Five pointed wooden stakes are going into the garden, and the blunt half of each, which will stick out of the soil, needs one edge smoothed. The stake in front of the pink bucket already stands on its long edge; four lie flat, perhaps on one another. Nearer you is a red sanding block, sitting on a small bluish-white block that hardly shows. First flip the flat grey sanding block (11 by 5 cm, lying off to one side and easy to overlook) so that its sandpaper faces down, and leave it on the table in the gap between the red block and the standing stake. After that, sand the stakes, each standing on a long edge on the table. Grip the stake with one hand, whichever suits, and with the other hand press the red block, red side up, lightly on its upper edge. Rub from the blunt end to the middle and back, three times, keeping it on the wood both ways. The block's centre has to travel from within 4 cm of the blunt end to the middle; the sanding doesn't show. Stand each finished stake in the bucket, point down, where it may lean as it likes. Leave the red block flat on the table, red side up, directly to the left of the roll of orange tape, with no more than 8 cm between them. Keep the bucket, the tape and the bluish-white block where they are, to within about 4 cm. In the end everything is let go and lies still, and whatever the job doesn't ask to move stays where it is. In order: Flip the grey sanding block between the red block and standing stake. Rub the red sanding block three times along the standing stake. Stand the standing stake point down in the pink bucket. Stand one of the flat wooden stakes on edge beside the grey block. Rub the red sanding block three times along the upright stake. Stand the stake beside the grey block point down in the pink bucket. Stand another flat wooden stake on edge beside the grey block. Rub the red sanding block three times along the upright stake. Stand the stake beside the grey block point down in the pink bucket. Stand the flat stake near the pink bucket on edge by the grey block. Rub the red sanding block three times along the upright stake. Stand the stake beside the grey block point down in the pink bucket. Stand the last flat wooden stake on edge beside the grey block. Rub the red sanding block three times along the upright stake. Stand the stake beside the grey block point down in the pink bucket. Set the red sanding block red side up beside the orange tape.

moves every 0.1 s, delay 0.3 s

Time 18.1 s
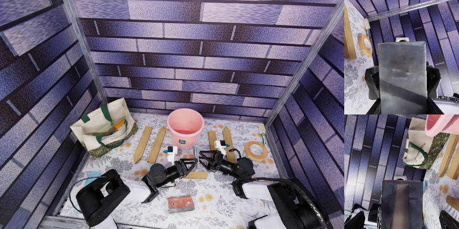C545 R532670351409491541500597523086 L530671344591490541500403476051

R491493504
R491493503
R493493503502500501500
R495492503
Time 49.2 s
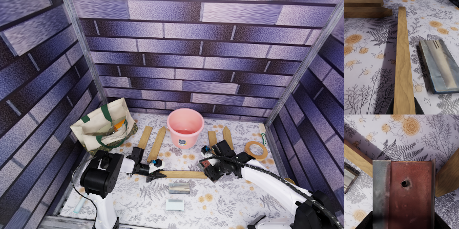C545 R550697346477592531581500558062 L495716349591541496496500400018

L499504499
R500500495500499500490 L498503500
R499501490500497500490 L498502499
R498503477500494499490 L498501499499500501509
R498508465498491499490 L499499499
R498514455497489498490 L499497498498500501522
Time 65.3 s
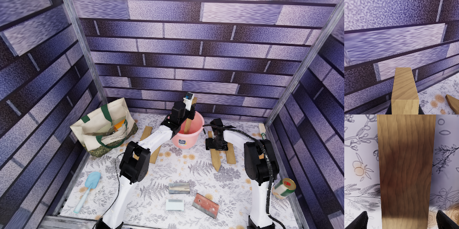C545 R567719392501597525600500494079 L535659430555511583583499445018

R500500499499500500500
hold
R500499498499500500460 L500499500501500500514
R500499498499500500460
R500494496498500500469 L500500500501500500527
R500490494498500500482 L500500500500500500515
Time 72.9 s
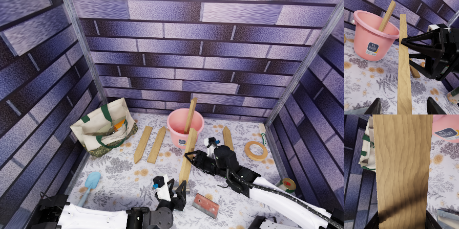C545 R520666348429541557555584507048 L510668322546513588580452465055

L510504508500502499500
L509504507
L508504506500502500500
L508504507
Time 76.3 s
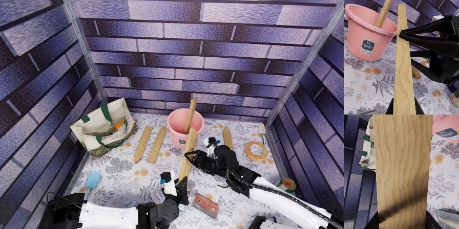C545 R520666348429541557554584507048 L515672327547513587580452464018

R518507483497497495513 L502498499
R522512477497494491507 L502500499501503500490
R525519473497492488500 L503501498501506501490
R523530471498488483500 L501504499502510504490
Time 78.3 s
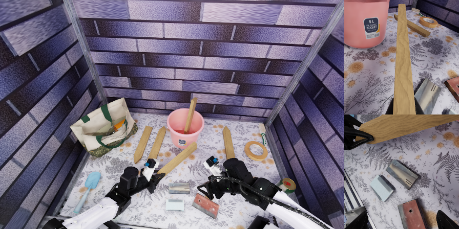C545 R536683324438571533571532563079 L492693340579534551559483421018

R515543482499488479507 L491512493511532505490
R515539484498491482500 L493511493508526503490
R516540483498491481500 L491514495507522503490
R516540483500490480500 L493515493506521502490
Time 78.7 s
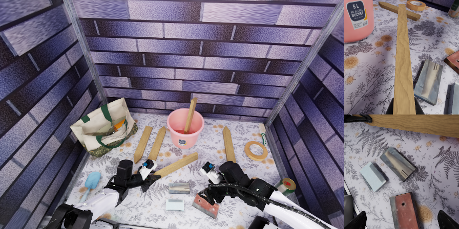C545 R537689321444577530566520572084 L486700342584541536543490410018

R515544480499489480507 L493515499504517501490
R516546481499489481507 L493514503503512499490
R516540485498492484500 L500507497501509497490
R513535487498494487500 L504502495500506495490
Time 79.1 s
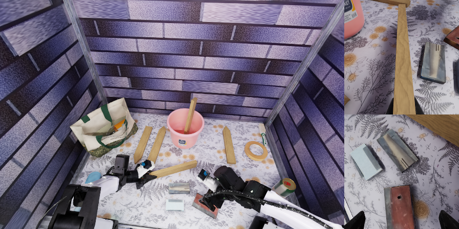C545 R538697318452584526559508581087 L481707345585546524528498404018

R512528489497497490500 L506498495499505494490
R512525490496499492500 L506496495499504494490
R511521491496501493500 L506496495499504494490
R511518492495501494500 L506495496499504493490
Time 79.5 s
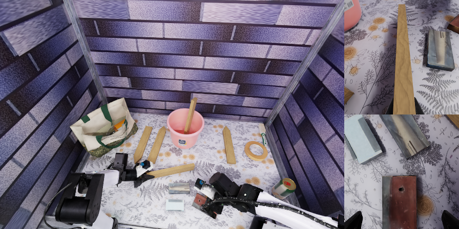C545 R540705314460589523551501586092 L478711346585549520523500403018

R511517491495501494500 L506495496499504493490
R511516492495502494500 L506495496499504493490
R512517492495502494500 L505496497500503494490
R512517491495502494500 L504497500501502496490
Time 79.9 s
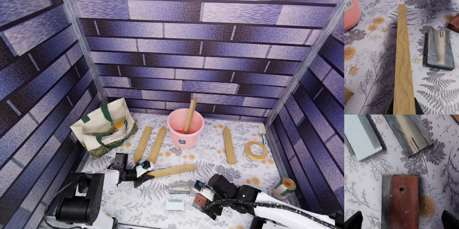C545 R540707314460589523550499587092 L478711346585549520523500403018

R509515493496501495500 L502502502502501497490
R505509496497501497500 L501508502
R501509499 L500513501
R499511500499501500500 L500516500
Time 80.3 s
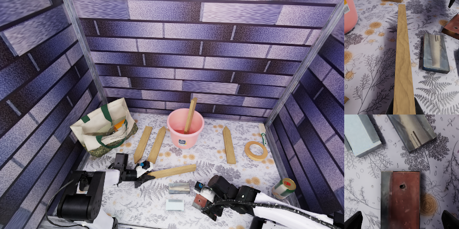C545 R541709313463590522550500587092 L480710345588545517520499402018

R499515500 L500516497
R499515500 L500515495
R498512501 L500511495
R498509501 L500508495499500501490
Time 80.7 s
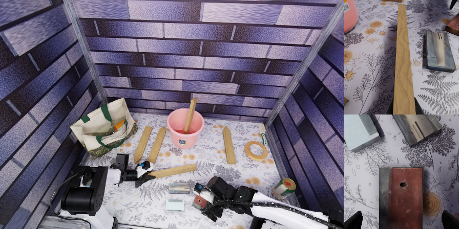C545 R542713312465591520550500587092 L480713347588544517520500402018

R498507501 L500507495
R499508500 L500507494497500500490
R500508500 L500507494497500500490
R501507499499501500500 L500507494
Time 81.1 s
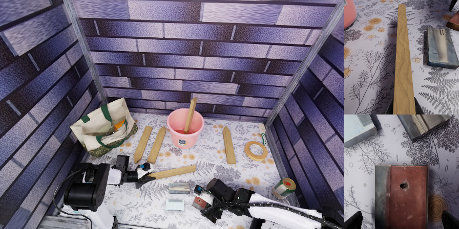C545 R542717312465591520550500587092 L480716346588544518520500402018

R502505499499501499500 L500506495
R501504499 L499506495
R502503499 L499506495
R501502499 L499506495
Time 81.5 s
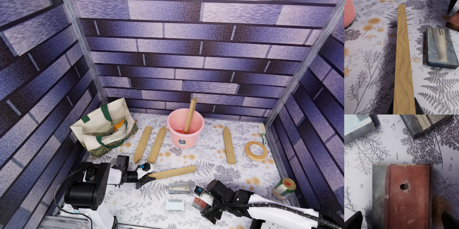C545 R542719312465591520550500587092 L480716346589543517519500402018

R501502498 L499506495
R501502498 L500505495
R501502498 L499505495
R501501499 L499504496498499502490
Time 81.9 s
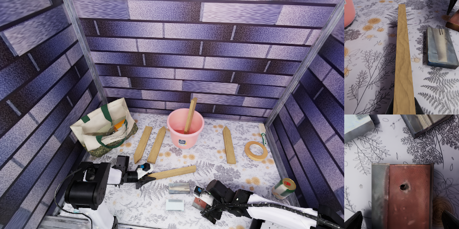C545 R542719312465592520550500587092 L480716346589543517519500402018

L499504497
L499504498
L499503500
L499503500
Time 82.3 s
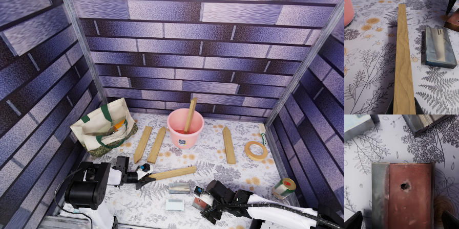C545 R542720312465592520550500586092 L480717345589542517519499402018

L499503500
L499503500
L498503500
L498503500
L498502500
L499502500
L499502500
L499502501
L499502501
L499502501
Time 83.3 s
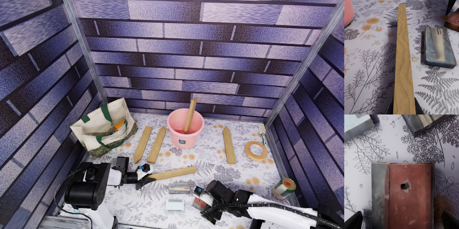C545 R543720312465592520551500586092 L480717345589542517519499402018

L499502501
L499502501
L499502501
L499502500
L499502501
hold
R501500499499500500460 L499502500
R502500499499500499460
R504496498499500498469 L499502500
R505493497498500498481
R506484496498500497481
R505476497498500497481
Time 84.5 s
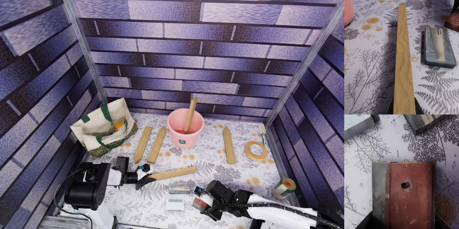C545 R543720311466592519550501586062 L480717345589543517519499402018

R499463504499501499490
R493455510501502501490
R486452519501503502490
R482452526502504502490
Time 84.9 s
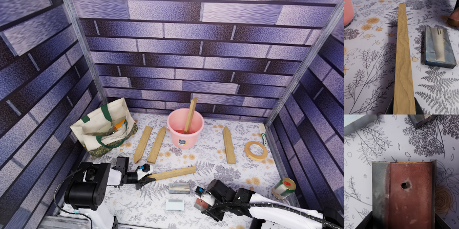C545 R544716310469593517550501586062 L480717345589543517519499402018

R480462532501505502490
R479471534501505502490
R479478534502505502490
R477483536502504502490
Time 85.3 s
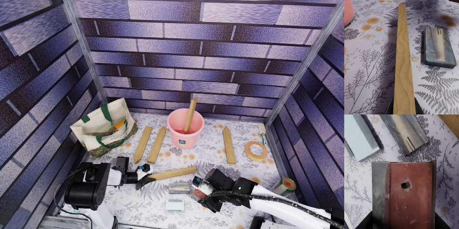C545 R539701316467592519553501585062 L480717345589543517519499402018

R474484539503504502490
R473486543503505503490
R480488531503503503490
R480491532504503504490
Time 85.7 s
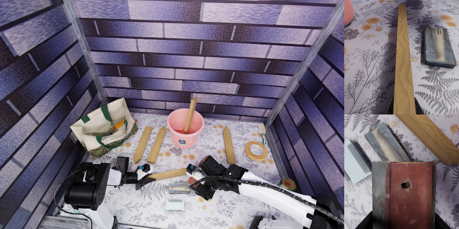C545 R533697327469593521558501582062 L480717345589543517519499402018

R478493535504504504490
R474494540504504504490
R473496541504504504490
R476497537504504505490
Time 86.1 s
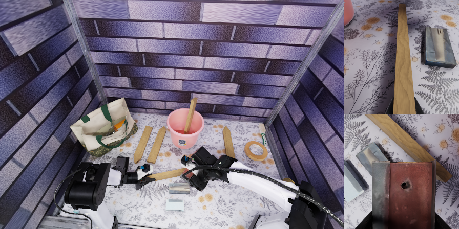C545 R528696335471593521560501580062 L480717345589543517519499402018

R480497531504504505490
R485501525504503504490
R487501521504503504490
R489502519504502504490
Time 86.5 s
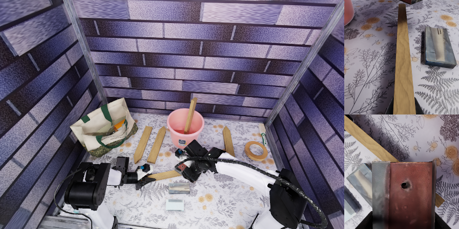C545 R521698345471593522563501578062 L480717345589543517519499402018

R491501517504502504490
R493500514504502504490
R494501512503502504490
R496502509503502503490
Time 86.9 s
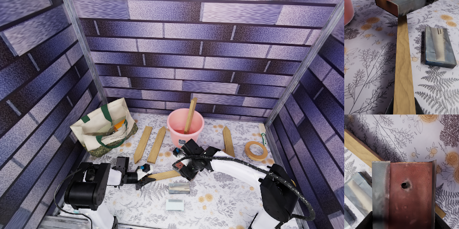C545 R519702348471593522563501577062 L480717345589543517519499402018

R499506507501502502490
R501508505
R500506505
R500503505
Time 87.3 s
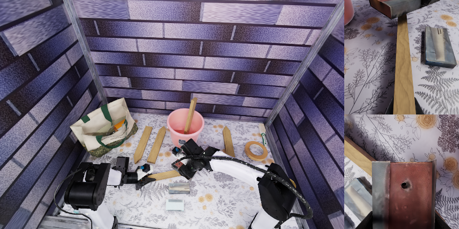C545 R518702350470592524564500577062 L480717345589543517519499402018

R499500506
R499500506
R499500506
R499500506
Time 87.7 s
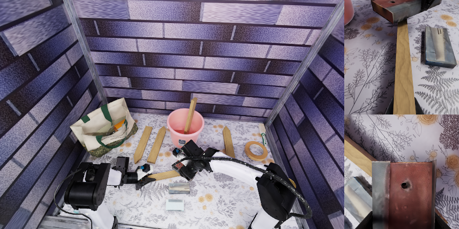C545 R518704349470592524564501577062 L480717345589543517519499402018

R499500505
R499500504
hold
hold
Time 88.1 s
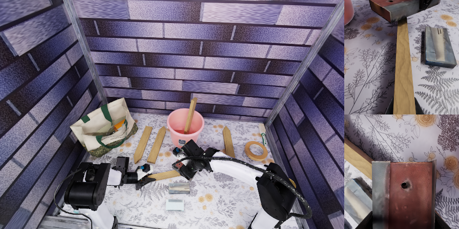C545 R518704350470592525565501576062 L480717345589543517519499402018

hold
hold
hold
R513506504501497499490
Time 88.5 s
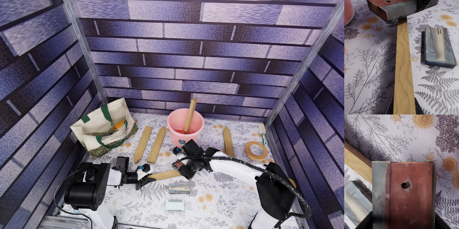C545 R518704351469592526565501576062 L480717345589543517519499402018

R525514508502496498490
R528515508502495498490
R529506507501496500490
R537502507501498499490
R539503506500500497490
R513503497499501498490
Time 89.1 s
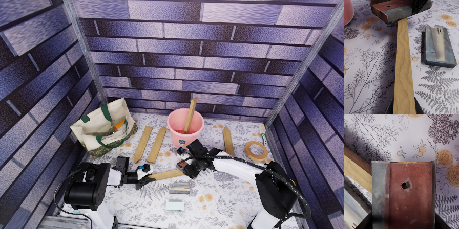C545 R524708353469592525565501576062 L480717345589543517519499402018

R484502488498501500490
R474502485
R462502482496500502490
R456503483496500502490
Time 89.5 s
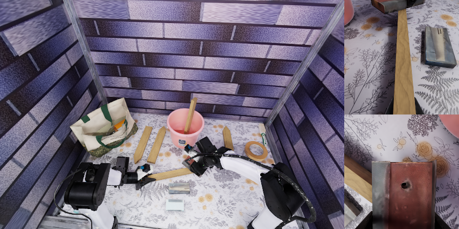C545 R532708357469591528567500574062 L480717345589543517519499402018

R452503482496499502490
R451503481496499501490
R451503480496499501490
R452504480496500501490
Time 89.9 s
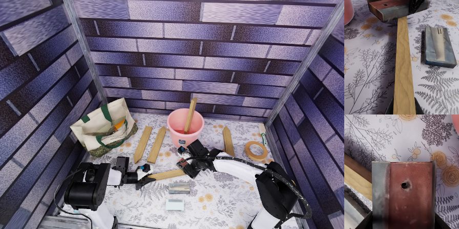C545 R522708354470591529568499574062 L480717345589543517519499402018

R454504479496500501490
R455504479495500500490
R456504480496498500490
R456504480496496500490
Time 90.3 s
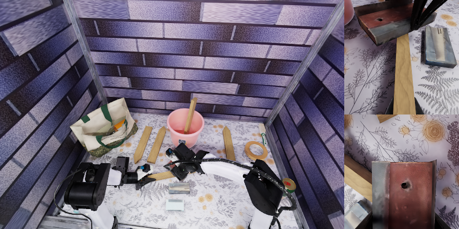C545 R507708352469591529567499574062 L480717345589543517519500402018

R485504487497496499490
R512504494498496497490
R526504497498496497490
R539505499498496496490
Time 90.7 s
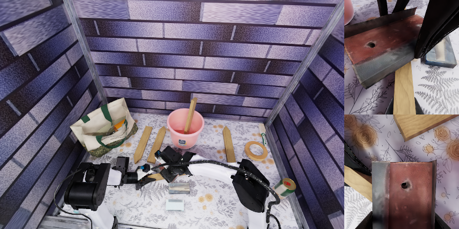C545 R495708349469591529566499575062 L480717345589543517519500402018

R549505503498497494490
R556506505497498493490
R556505505497498494490
R555505503498497494490
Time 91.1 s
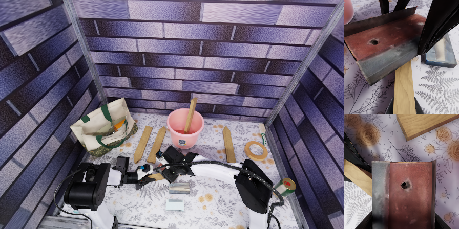C545 R498707349466590528564500577062 L480717345589543517519500402018

R554505501498496494490
R552504501498496495490
R550504501498496496490
R549503501498498496490
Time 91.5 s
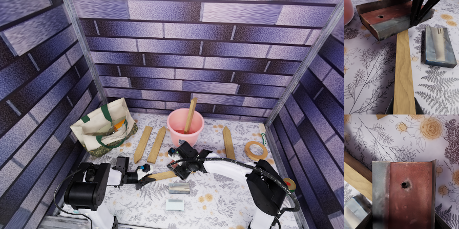C545 R514708353468591528565500576062 L480717345588543517519500402018

R546503501497500497490
R517503494497500498490
R489502487497500500490
R475502483497500500490
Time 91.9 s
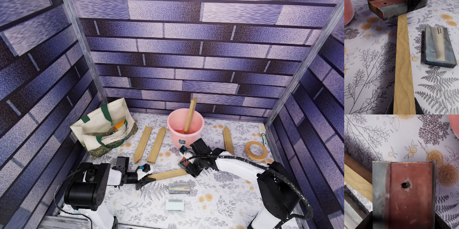C545 R528708356468591528566500575062 L480717345588543517519500402018

R464503481496499501490
R458503482496499501490
R455503483497499500490
R454503482497500500490
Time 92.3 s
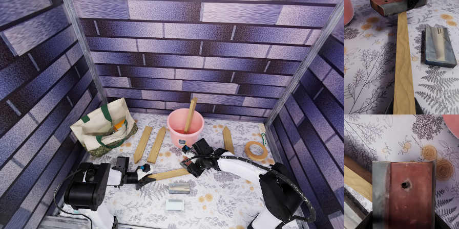C545 R528708355469591529568500574062 L480717345588543517519500402018

R454503482497500500490
R455504483497500500490
R455504483497500500490
R456504483497500499490
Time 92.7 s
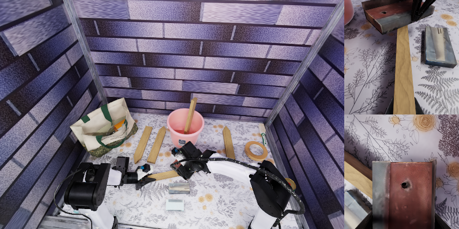C545 R514708352468591528567501575062 L480717345588543517519500402018

R457503482497498499490
R458503481497497499490
R488503488498496498490
R515504496499496496490
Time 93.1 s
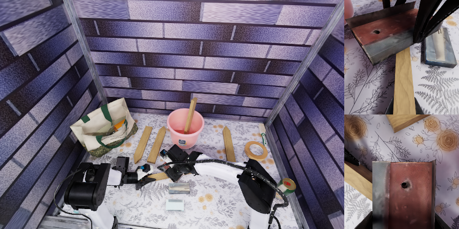C545 R500708350468591528567500575062 L480717345588543517519500402018

R529504499499497495490
R542505501498497494490
R551505504498498493490
R557505505498498493490
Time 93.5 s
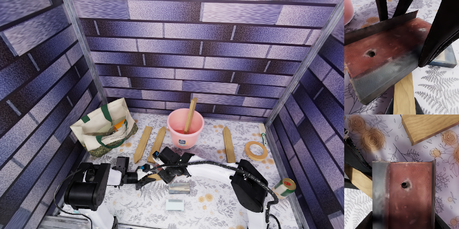C545 R493708348466590528564500577062 L480717345588543517519500402018

R557504505498497494490
R555504503498497495490
R553504502498496495490
R551504501498496495490
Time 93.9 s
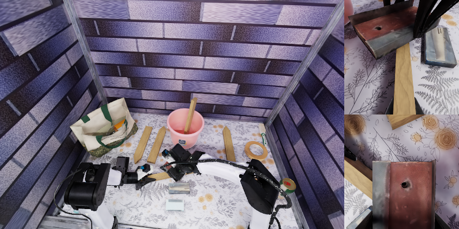C545 R506708351467590527565500576062 L480717345588543517519500402018

R550504501498495495490
R548503501498497496490
R547502501498499496490
R518502494498500498490
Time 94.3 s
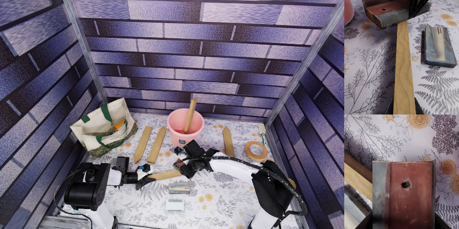C545 R521708355468591527565501576062 L480717345588543517519500402018

R490502487497500499490
R475502484497500500490
R463502481497499501490
R458503482497499501490
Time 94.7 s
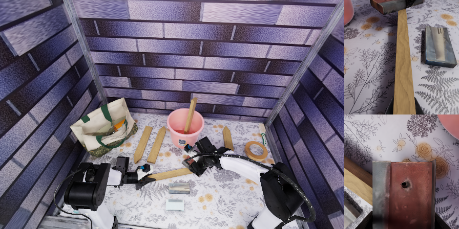C545 R532708357469591528568500574062 L480717345588543517519500402018

R455503482497499501490
R454503483497500500490
R455503483497500499490
R455503482497500499490
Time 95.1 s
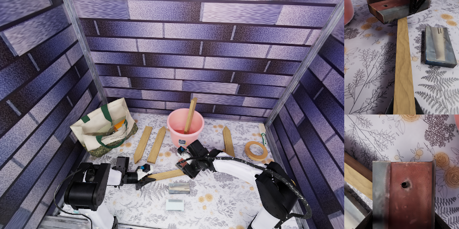C545 R521708354468591528567501574062 L480717345588543517519500402018

R457504481496500499490
R458504481496500499490
R459504483497499498490
R460503483498497499490
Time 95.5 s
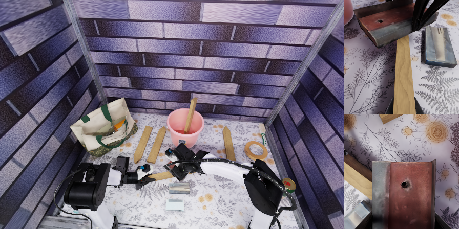C545 R506708351468590528567501575062 L480717345588543517519500402018

R488503490499496497490
R516504496499496496490
R529504500499497495490
R542504502499497494490
